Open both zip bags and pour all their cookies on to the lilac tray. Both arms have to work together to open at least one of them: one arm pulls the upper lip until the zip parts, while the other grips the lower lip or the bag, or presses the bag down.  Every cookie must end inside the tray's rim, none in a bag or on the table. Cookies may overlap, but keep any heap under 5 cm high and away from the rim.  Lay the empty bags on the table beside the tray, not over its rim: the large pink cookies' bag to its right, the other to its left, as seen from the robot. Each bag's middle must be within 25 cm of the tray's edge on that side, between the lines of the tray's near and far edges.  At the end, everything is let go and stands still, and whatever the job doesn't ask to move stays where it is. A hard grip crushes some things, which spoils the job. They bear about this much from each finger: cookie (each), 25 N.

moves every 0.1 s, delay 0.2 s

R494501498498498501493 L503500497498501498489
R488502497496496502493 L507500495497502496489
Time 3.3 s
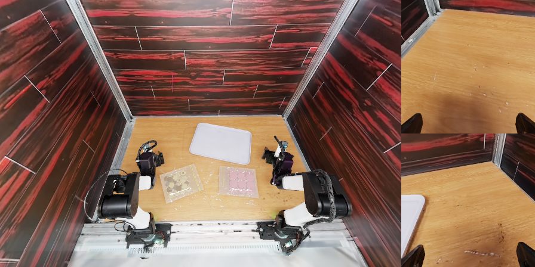C551 R606699385522533592597504476090 L427705382476547585597502525090

R475503493491493505478 L512499491495503492477
R462501490488489507481 L515495490495504490482
R454501489486487509472 L518496488494504488474
R453503489484486510482 L519498488493504487483
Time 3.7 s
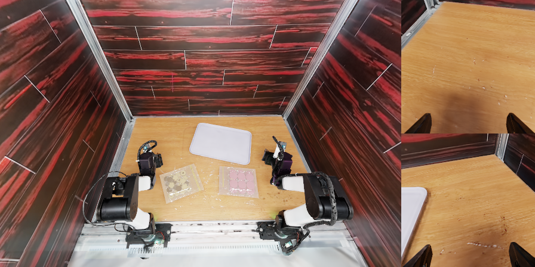C551 R602701383518539590598504479070 L428706380479551583597500525067

R451508487481486511472 L521499487491505486474
R448510484479485512481 L523498487491506485482
R442509481476483513488 L527496485490507483477
R438507479475482514500 L530496482488507481486
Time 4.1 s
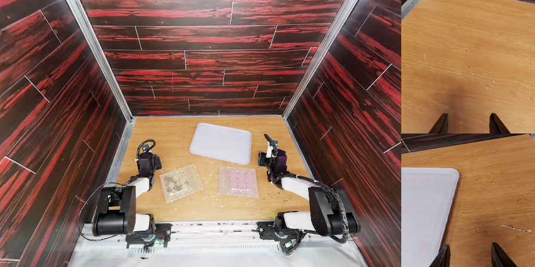C551 R587701380501553585599510493034 L432706376487559580597491522034

R432506477472480515500 L535495477485509478493
R428508473469478516500 L539494474483510475500
R426513470466476517500 L544494468480511471500
R426515466464475517500 L547495464478512468500
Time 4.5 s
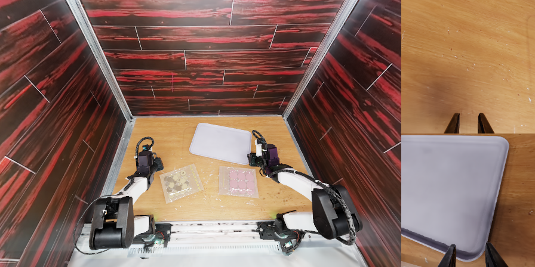C551 R568701376478568569597522509027 L439704371503568573595476518016

R425513465464475517500 L549495461476513466500
R424508465464475517500 L550493459476513465500
R426505465467477517500 L549492459477512466500
R430504465469478516500 L548493459478511467500
